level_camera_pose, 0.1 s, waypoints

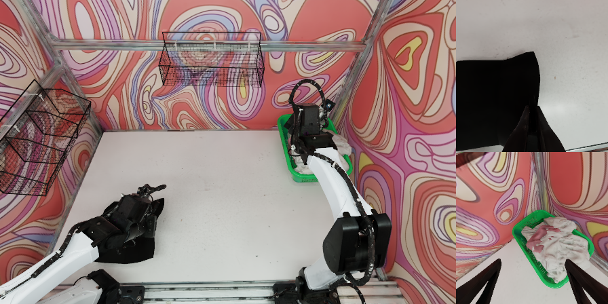R 283 579 588, 39 49 78, 79 25 -56, 92. L -258 776 334, 9 85 52, 99 -5 -9, 9. Camera 886, 1 77 64, 100 -1 0
R571645397539549578579525444092 L435694333509585552599495491009

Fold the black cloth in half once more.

L444688334507583555600492498000
